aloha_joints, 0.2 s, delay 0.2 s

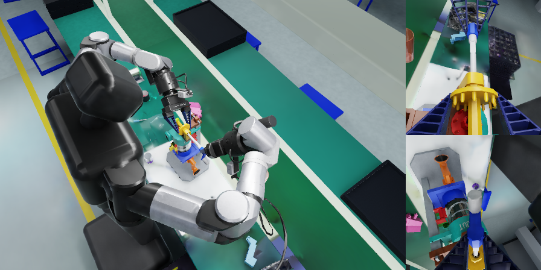R joints -84 -76 69 -97 -136 80 38, 297 -132 347, -34 48 -81, -93 -7 35, 19. L joints -51 69 -44 -118 -57 -49 -57, 286 -4 344, -12 -87 -47, -93 -7 35, 56. Camera 26 -536 1228, 29 45 -84, 83 -55 0
[-0.898, 1.196, -0.770, -2.053, -0.996, -0.861, -0.992, 0.54, -1.463, -1.333, 1.212, -1.688, -2.369, 1.402, 0.662, 0.18]

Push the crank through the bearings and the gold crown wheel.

[-0.898, 1.196, -0.770, -2.053, -0.997, -0.861, -0.992, 0.40, -1.471, -1.318, 1.213, -1.703, -2.364, 1.385, 0.685, 0.03]
